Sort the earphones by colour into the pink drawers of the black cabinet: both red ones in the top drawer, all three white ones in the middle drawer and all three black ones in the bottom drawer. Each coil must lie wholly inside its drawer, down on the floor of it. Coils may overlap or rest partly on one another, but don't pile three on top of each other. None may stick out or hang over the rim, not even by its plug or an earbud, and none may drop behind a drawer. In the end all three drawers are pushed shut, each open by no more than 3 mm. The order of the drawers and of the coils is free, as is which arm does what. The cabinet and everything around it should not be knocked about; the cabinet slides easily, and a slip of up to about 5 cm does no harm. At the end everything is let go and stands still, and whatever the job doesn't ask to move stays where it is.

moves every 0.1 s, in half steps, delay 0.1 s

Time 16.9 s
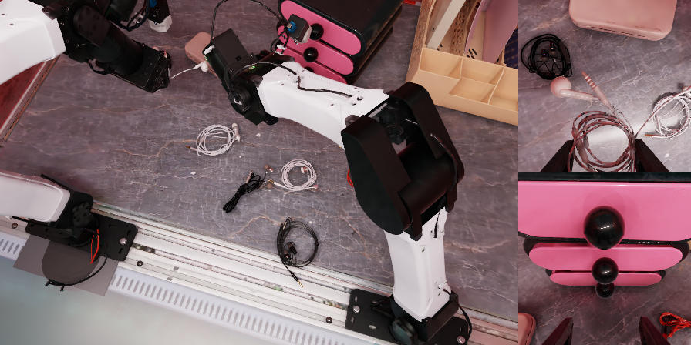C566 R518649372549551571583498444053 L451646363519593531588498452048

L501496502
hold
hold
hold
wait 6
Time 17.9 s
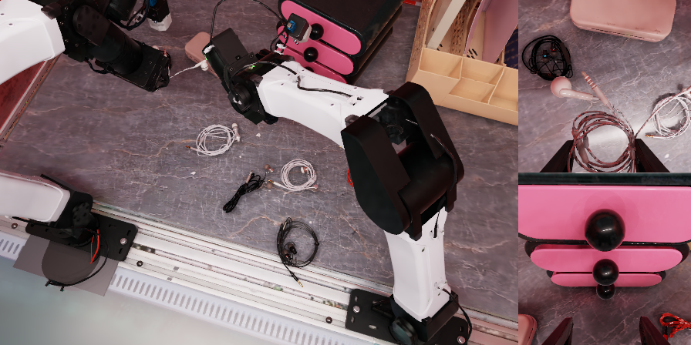C566 R518649372550550571583498444053 L451645364519593532588499452048

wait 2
R510504514
R520508528
R528510540500502500500
R527510546501504502500
R520506548
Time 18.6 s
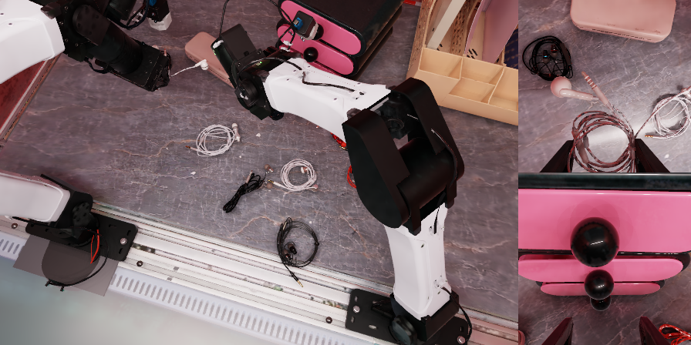C566 R524651377553550569581496441053 L451645364519593532588499452048

R515504548
R511504540
R506506538499496504500
R497504526499496504487
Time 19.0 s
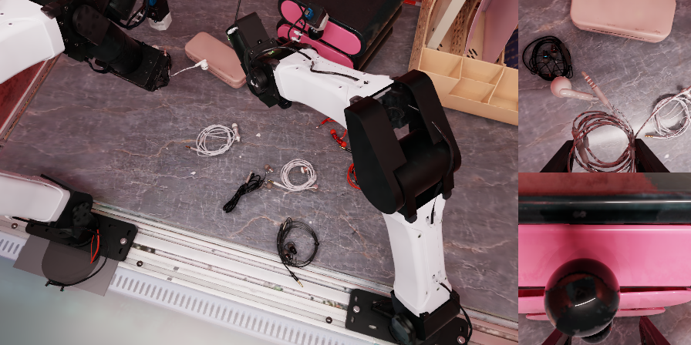C566 R528652382555549568579496439053 L451645364519593532588499452048

R488502518500494506487
R488502508500494506475 L500498508
R491502505499494504482 L499494519
R495502504499496502490 L498492532
